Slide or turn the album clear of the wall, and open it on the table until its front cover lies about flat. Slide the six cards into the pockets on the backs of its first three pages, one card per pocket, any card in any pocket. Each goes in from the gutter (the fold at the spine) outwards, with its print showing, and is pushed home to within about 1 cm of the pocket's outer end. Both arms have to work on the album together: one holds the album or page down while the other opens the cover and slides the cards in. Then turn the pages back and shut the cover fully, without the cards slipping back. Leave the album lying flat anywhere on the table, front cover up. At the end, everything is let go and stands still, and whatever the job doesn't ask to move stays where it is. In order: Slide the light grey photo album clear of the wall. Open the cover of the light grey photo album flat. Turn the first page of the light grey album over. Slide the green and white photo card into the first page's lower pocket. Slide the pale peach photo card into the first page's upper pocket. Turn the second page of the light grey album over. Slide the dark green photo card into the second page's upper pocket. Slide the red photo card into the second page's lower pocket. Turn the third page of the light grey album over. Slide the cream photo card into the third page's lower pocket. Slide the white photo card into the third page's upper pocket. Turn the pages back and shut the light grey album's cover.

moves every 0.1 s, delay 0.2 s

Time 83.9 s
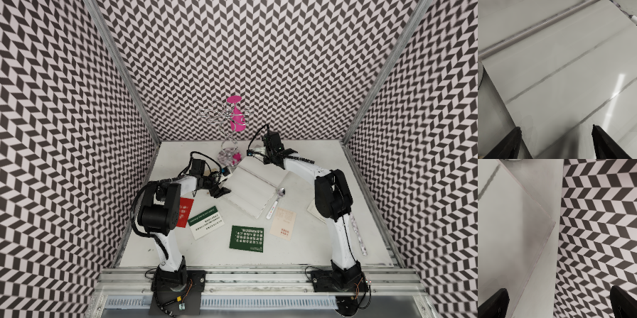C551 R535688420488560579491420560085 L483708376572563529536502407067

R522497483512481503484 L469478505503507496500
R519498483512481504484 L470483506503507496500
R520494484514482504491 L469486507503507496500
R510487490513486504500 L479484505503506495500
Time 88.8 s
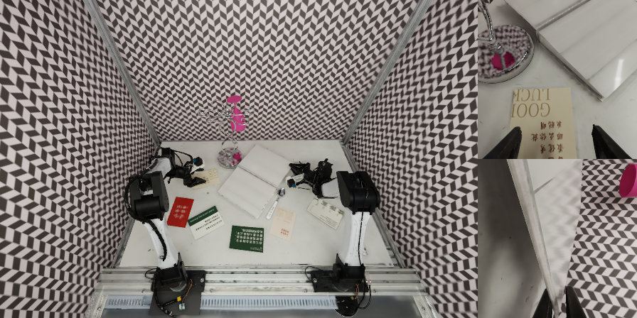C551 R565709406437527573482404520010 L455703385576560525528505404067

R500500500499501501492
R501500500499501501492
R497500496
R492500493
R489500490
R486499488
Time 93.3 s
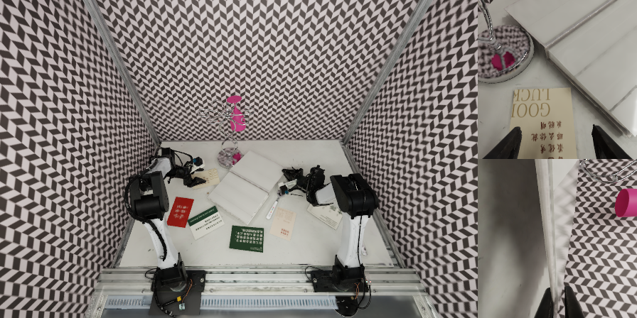C551 R555708397436528572482404521009 L455703385576560525528505404067

R504505503
R504504502
R504503502
R503503501
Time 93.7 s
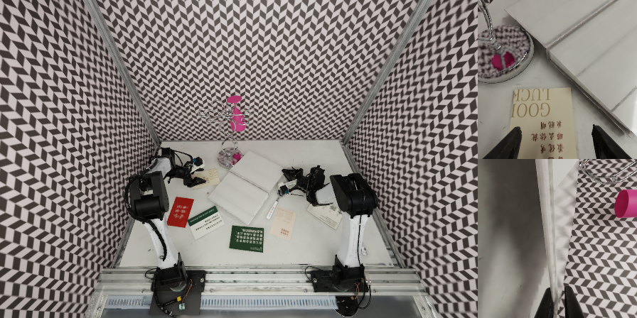C551 R555709397435527571482404520009 L455703385576560525528505404067

R502503501
R501503501
R502502501
R502502501
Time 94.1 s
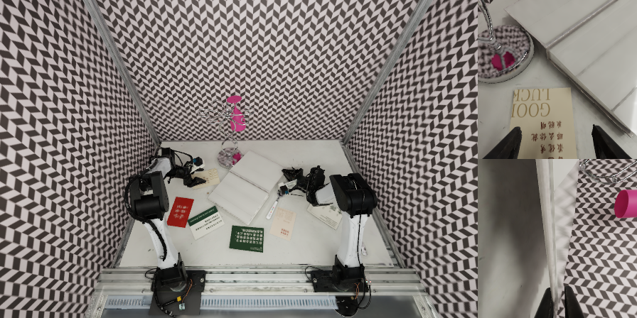C551 R555709397435527571482404520009 L455703385576560525528505404067

R502502501
hold
R501501501500501500520 L497492488498496499490
R501500501500501500520 L493484476496493497490
R501498502501501500516 L492480470496492496494
R501490503503501501500 L490479465497492496489
R501490503504501501500 L491485461497494495489
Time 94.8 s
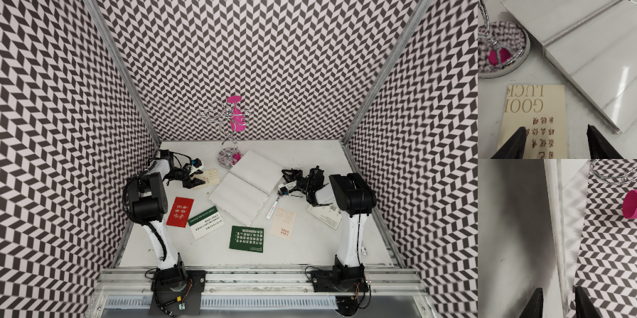C551 R555712396435530570481405523027 L454702381575560526531502405058

R501490503503501501500 L493493458496495494494
R506490497503501501500 L494498457496495494490
R511489491503501501500 L495499455498496494491
R515490487503501501500 L497499456499497495495
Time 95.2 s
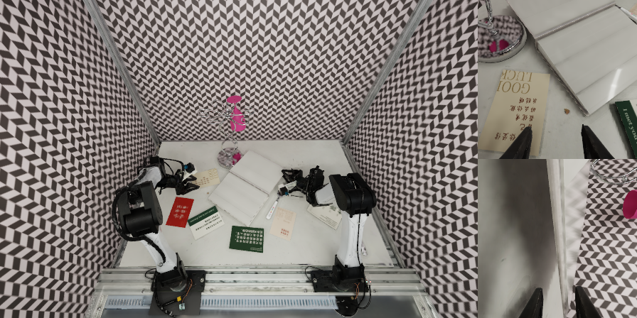C551 R555712396435530570481405523027 L449698370574560530539498408045

R518487485503500501500 L497502458500497495492
R518486484504500501500 L498506458500497494492
R516485485504499500500 L499509459499498494500
R507479488500500503500 L502516462499497494500
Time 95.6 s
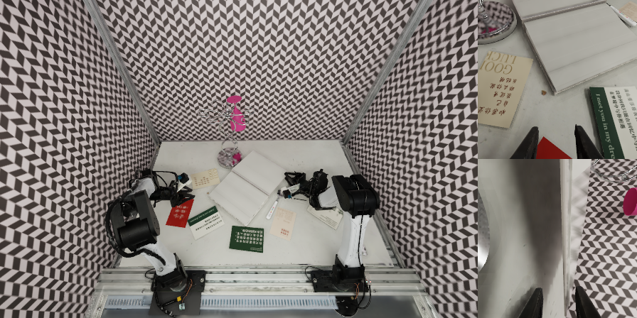C551 R559713392436530571482405524028 L445700356574559533545493411034

R497471492496501507500 L506521465499497494500
R491467494494502509500 L507524468500497494500
R481467489490503512500 L505514482502498496500
R472473482486504513500 L503504495505499498500
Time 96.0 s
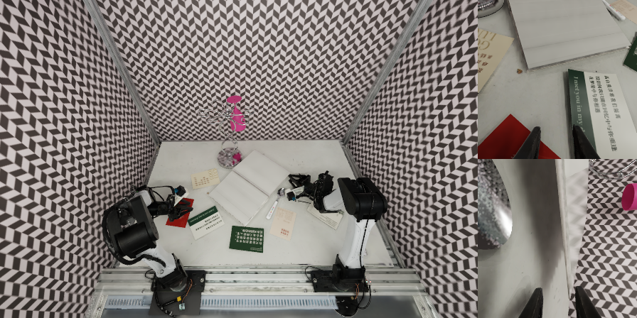C551 R562710388437531571484405528028 L445707344575558533549485414032

R473479481486504511500 L503498501505500499500
R473482481486506511495 L504498500504501498500
R474484482487507510495 L505497498503501498500
R470485479487508510500 L506497498503501498500
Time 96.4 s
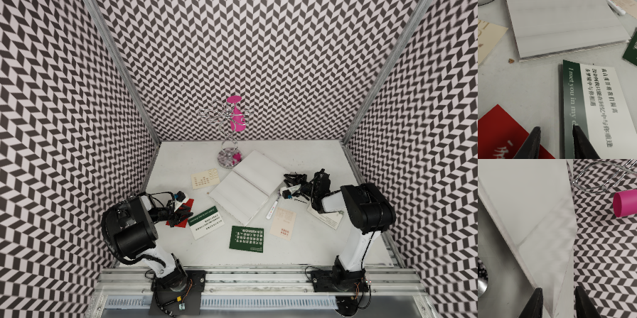C551 R553703382434533568494408539027 L444710341574557535551486415032

R478486485491506508500 L505498498
R479485486492507508500 L503498499
R478486485492507508500 L502498500
R471485480491507509500
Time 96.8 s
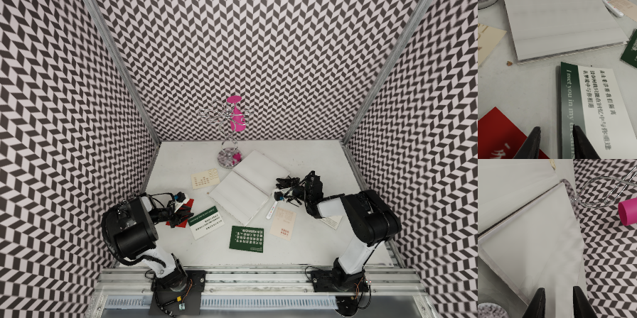C551 R543701375433537565501414551023 L445710341575555536550487415032

R476485485494506508500
R478485487494507508493
R477487486493508508493
R472485481493508509500
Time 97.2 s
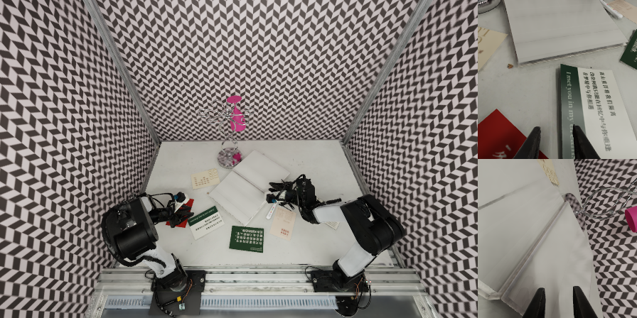C551 R534700368433539563507419559022 L445709341576555536550488414032

R477485485495506508500
R479486487495507508500
R477486487494508508500
R470484483494508509500
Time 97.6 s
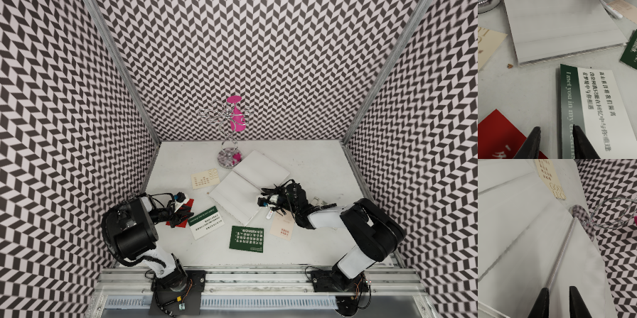C551 R524699361433542561512425565017 L445709341576555536550488414032

R475481487496506509500
R476478491497507510494
R473476492497508511494
R465475488496508512500
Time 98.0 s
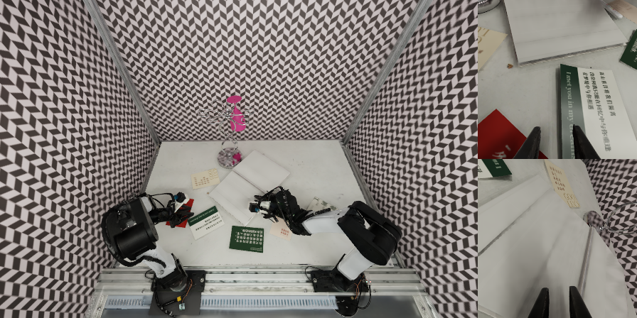C551 R516702353433546559516432571015 L445709341576555536550488414032

R470477490497506510500
R473482492496507510500
R472488490494508509500
R466489486493508510500
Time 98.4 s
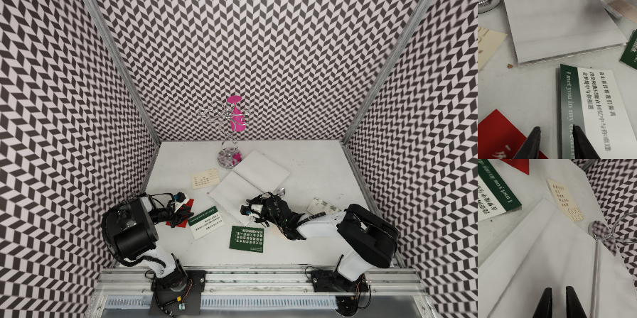C551 R506699347432545558522437574011 L445709341576555536550488414032

R471488488495506509500
R473488490495507509500
R471489490494508510500
R464490486492508511500
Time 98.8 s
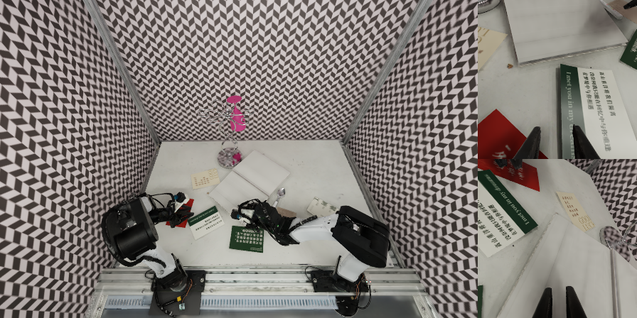C551 R497699341432546557527443578011 L445709341576555536550488414032

R470489488494506510500
R472490489494507510495
R470491488493507510495
R463492485491508511500
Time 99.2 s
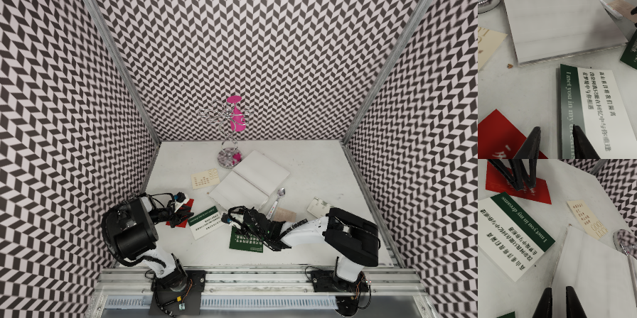C551 R488700334431547556532451581009 L445709341576555536550488414032

R469490486493506510500
R471491487492507511496
R470493487491508512500
R463496484489508513500
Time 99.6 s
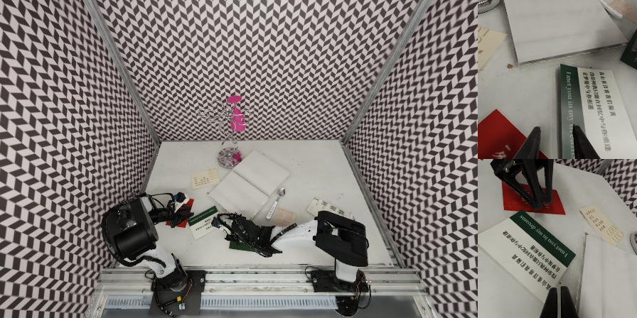C551 R478701328431547554537459583001 L445709341576555536550488414032

R470494486492506511500
R472495487490507512500
R475495490489508512500
R472496489488508513500
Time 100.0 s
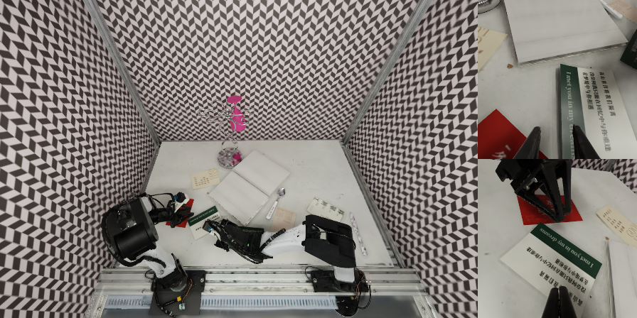C551 R469703322430548552543470585000 L445709341576555536550488414032

R478495491491506511500
R483498494490506512500
R486499497489507512500
R485499498489507513500
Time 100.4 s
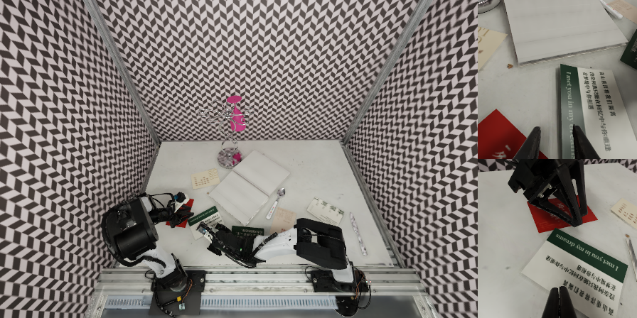C551 R463706318429549550549482586000 L445709341576555536550488414032

R484495497491505513500
R486492498494503512500
R486490499497502511500
R487490500499501510500
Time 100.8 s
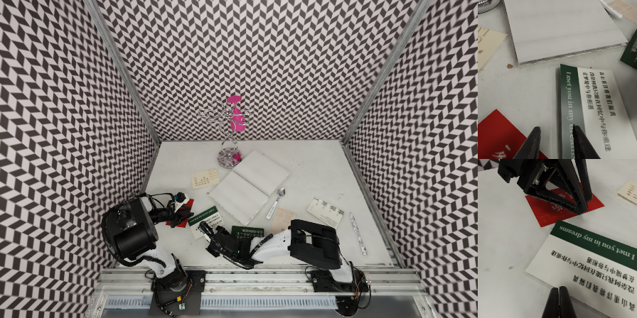C551 R462711317430551550554493584000 L445709341576555536550488414032

R488492499500501509500
R488492499500500508500
R489491499501500507500
R490489499501500507500
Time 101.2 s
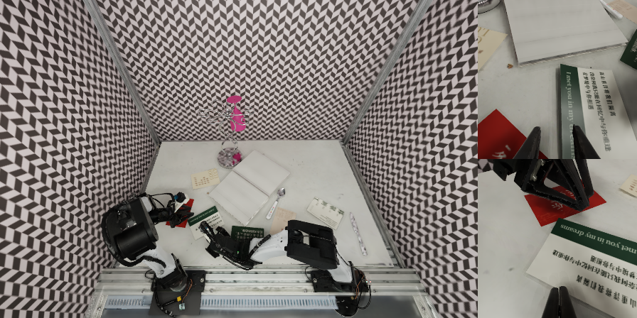C551 R462712317429550550556496583000 L445709341576555536550488414032

R490487500501500507500
R490486500501500507500
R491487500501500507500
R491487499501500507500
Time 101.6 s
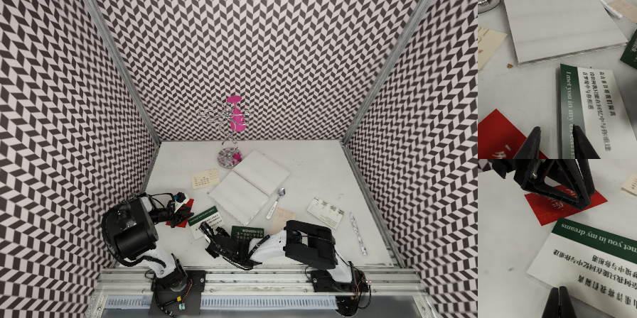C551 R461713317429550550556497583000 L445709341575555536550488414032

R492489499501500506500
R494492500500500504500
R496494501
R498496501
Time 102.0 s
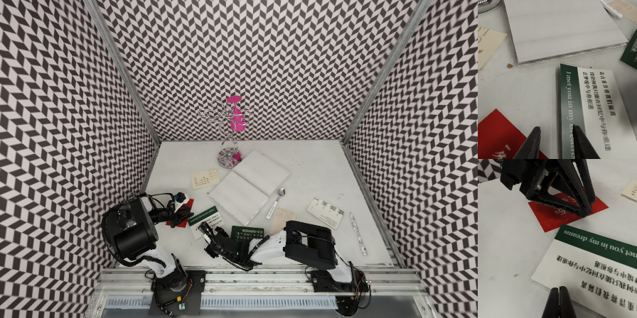C551 R460711317427546550555498583000 L445709341575555536550488414032

R499498501
hold
hold
R501511495
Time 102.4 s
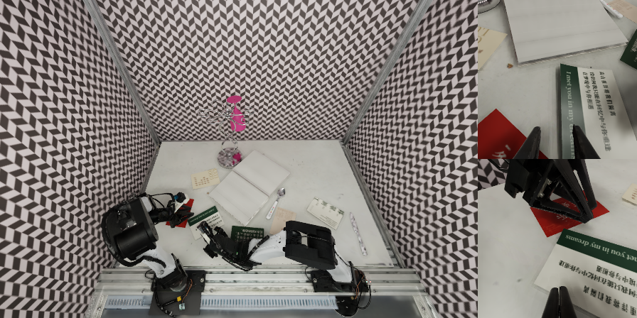C551 R459710317426545550556499583000 L445709341575555536550488414032

R502520490
R502525487500501499500
R504525490
R506520496
R507515502
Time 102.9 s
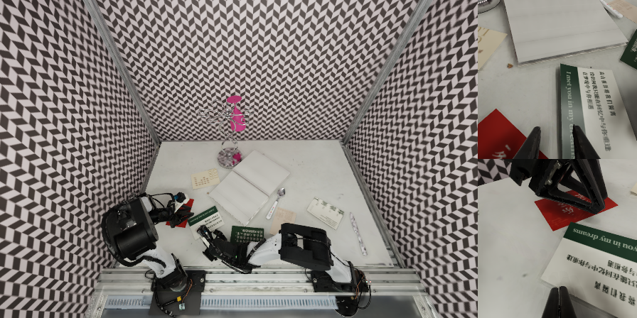C551 R458714314425545549555500584000 L445709341575555536550488414032

R507514503
R507514504
R507515504
R506514507
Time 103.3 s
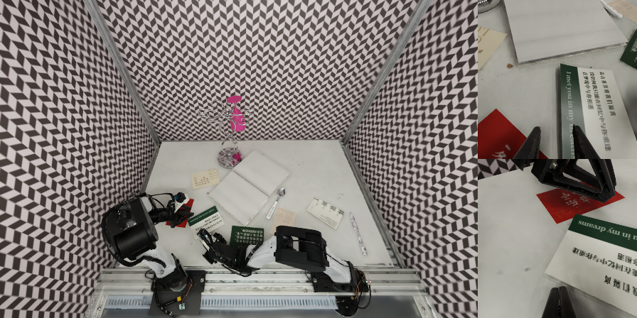C551 R457717313425545549555501584000 L445709341575555536550488414032

R505512509
R505512508
R504513508501501497500
R504514509500501496500
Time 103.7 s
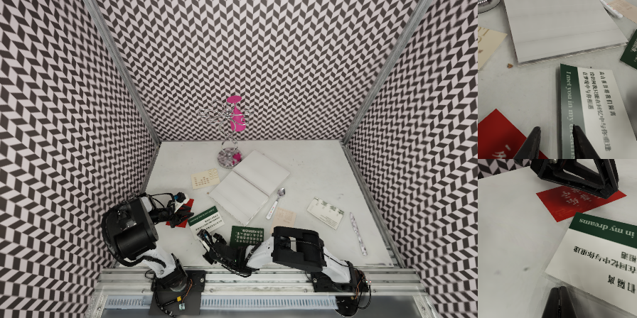C551 R457719313424543549555501583000 L445709341575555536550488414032

R505514508500501496500
R506515506500501495500
R507515504500500495500
R507515503500500495500
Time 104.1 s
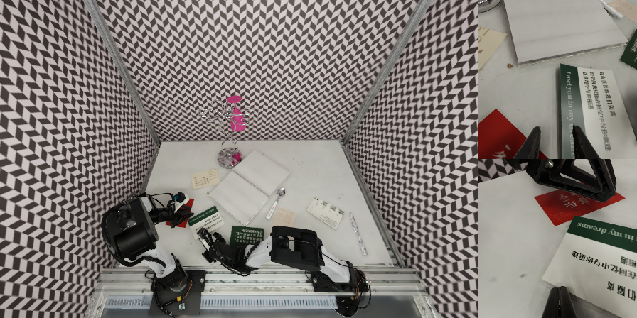C551 R456719314424542550556502583000 L445709341575555536550488414032

R508515503500500494500
R508515503500500494500
R508515503500500494500
R507514503500500494500
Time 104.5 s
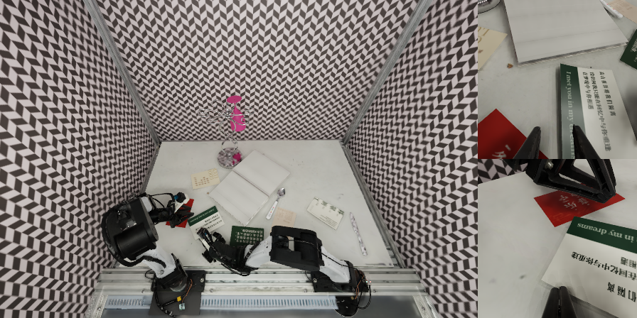C551 R456719314424541550556502583000 L445709341575555536550488414032

R508514502500500494500
R507514501499500494500
R507514501499501495500
R507514501499501495500
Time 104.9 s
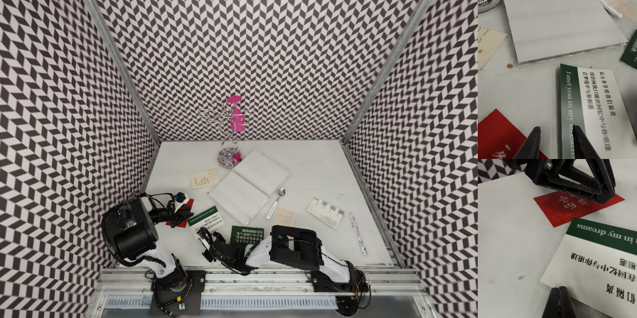C551 R456719315424541550555502583000 L445709341575555536550488414032

R507513501499501495500
R506512501499501496500
R506512501499501496500
R506512501499501496500
R506511501499501496500
R506512501499501496500
R506512501499501496500
R506512501499501496500
R506511501499501496500
R506512501499501496500
R506512501499501496500
R506512501499501496500 L502514494
R506512501499501496500 L505527488
R506512501499501496500 L506530488
R506512501499501496500 L501522496
R506512501499501496500 L496511504503500502500
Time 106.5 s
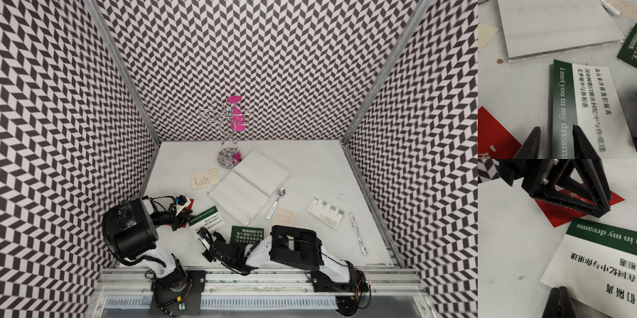C551 R456719315424541550555502583000 L448713337576555535550485415032

R506512501499501496500 L496509505504500502500
R506512501499501496500 L498511502
R506512501499501496500 L500513499
R506511501499501496500 L500512497
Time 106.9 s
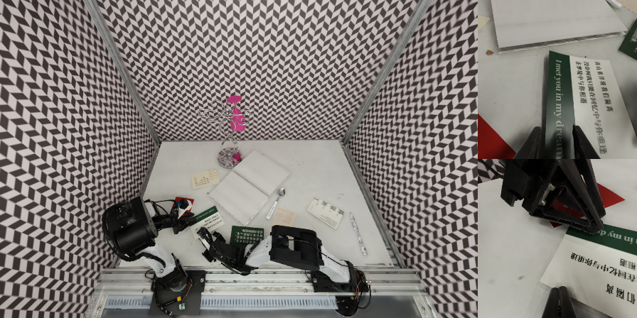C551 R456719315424541550555502583000 L448717336576555535550486414032

R506512501499501496500 L502508494
R506512501499501496500 L504506490
R506512501499501496500 L506505486
R506512501499501496500 L507505484
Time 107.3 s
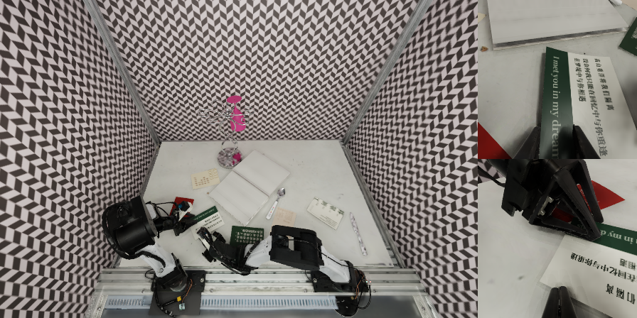C551 R456719315424541550555502583000 L449718335576554536550487414032

R506512501499501496500 L506504485
R506511501499501496500 L507503484495501500500
R506512501499501496500 L507502484494501498500
R506512501499501496500 L507503484493501498500
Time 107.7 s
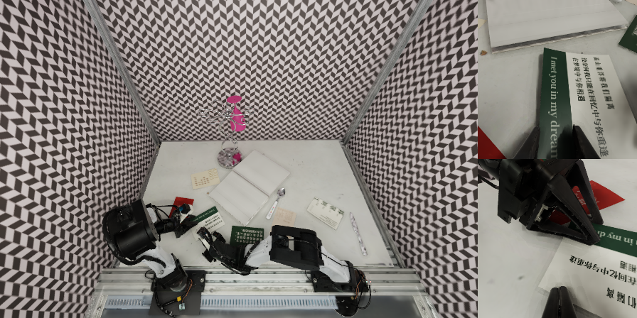C551 R456719315424541550555502583000 L449718334575554540551493414032

R506512501499501496500 L507502484492501497500
R506512501499501496500 L507502484492501497500
R506512501499501496500 L507502485492501497500
R506512501499501496500 L507501485492501497500
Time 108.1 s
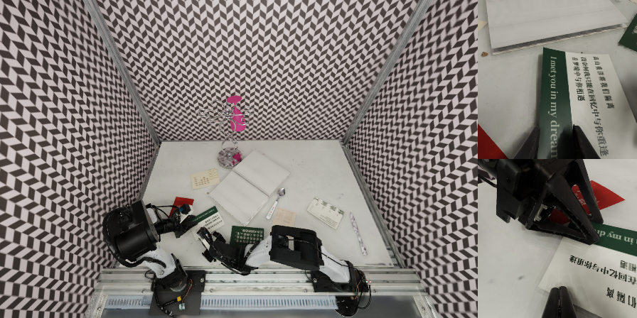C551 R456719315424541550555502583000 L449718334574554540550495414032

R506512501499501496500 L506500486492500497500
R506512501499501496500 L506499487491500497500
R506512501499501496500 L506495488491500496500
R506512501499501496500 L506491488491500496500
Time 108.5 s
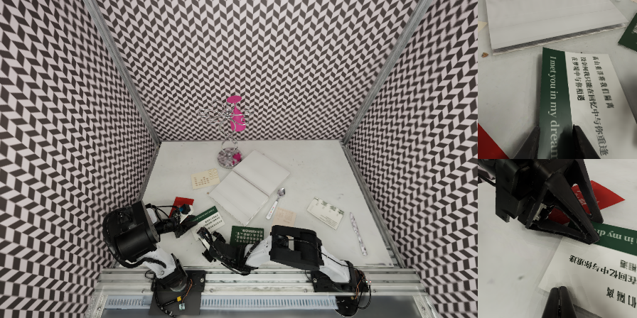C551 R456719315424541550555502583000 L449718334574554540550495414032

R506512501499501496500 L507485486489500494500
R506511501499501496500 L508480485486500493500
R506512501499501496500 L509477483483500491500
R506512501499501496500 L510476482481500490500
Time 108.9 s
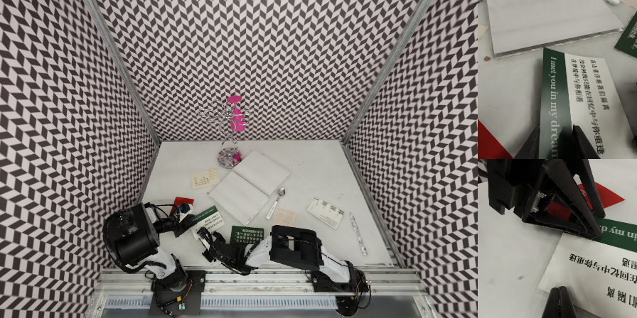C551 R456719315424541550555502583000 L449714334574554539550494414032

R506511501499501496500 L511477479480501490500
R506511501499501496500 L511477478479501489500
R506511501499501496500 L513479475481501490500
R506511501499501496500 L514479473483501492500
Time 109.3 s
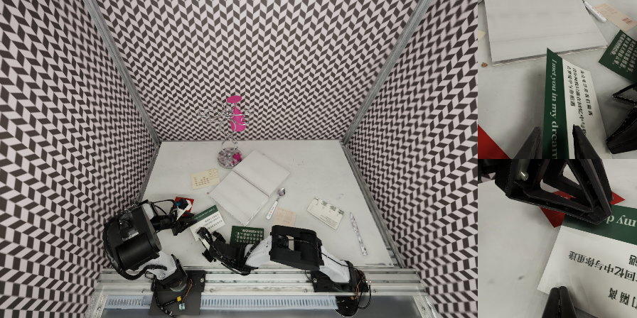C551 R456719315424541550555502583000 L451707332578553533549481415032

R506511501499501496500 L514483473486501493500
R506512501499501496500 L514487472486501494500
R506511501499501496500 L510494478488501495482
R506511501499501496500 L506497485492501497482
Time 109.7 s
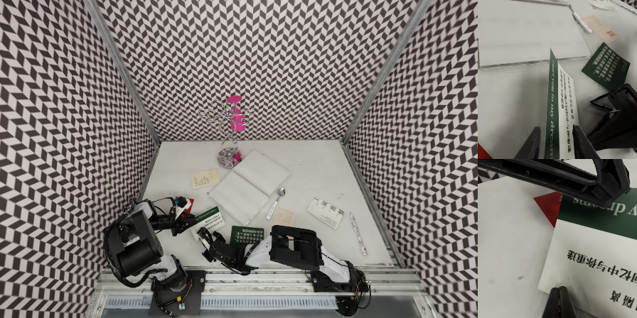C551 R456719315424541550555502583000 L453701328581552529548471417032

R506511501499501496500 L503498493496500498490
R506512501499501496500 L501499496
R506511501499501496500 L501499497
R506511501499501496500 L500499497
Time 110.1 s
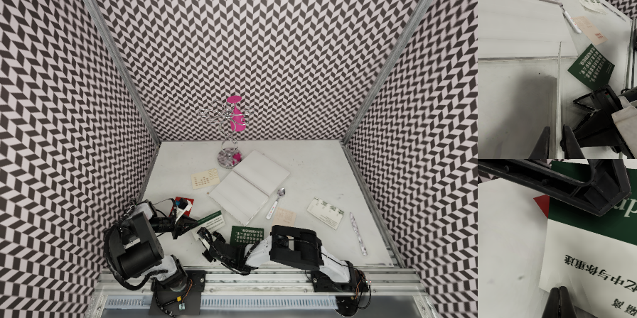C551 R456719315424541550555502583000 L455701324582551524546463419014

R506511501499501496500 L500499498499500500486
R506512501499501496500 L500499499499500500486
R506511501499501496500
R506511501499501496500
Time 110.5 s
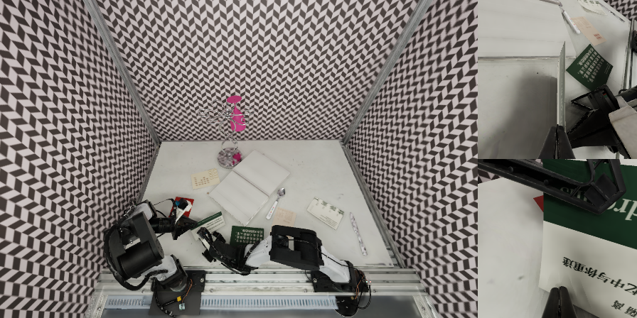C551 R456719315424541550555502583000 L455700323583551524546462420002

R506511501499501496500
R506511501499501496500
R513492496499501496500 L500482500
R519472491499501496500 L500464500
R519473492499501496500 L500466499
R510473493 L501478499
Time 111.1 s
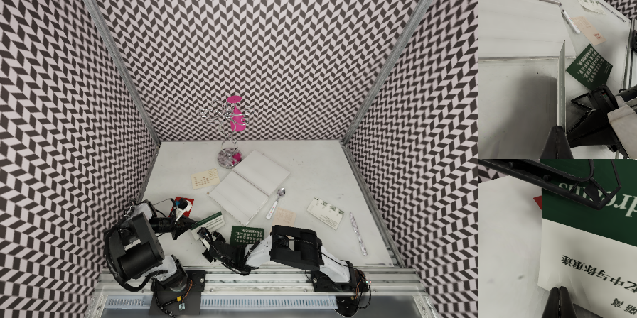C551 R457719315424542550555501583000 L455698323582552524547463420001

R498474494501500504500 L502493497497500497499
R494474495501500506500 L500497500
R494473495501500507500 L499499502
R493473495501500507500 L498499503
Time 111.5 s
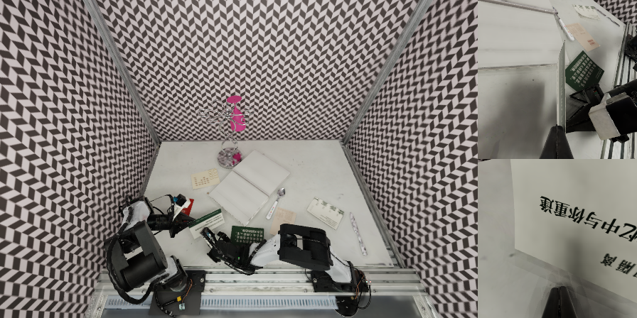C551 R463719314429549550556497583000 L455692322582552523546462420001

R493474496501500507500 L498500504
R492475498501500508500 L498499504
R490475497501500509500 L499499503
R489476498501500509500 L499499503
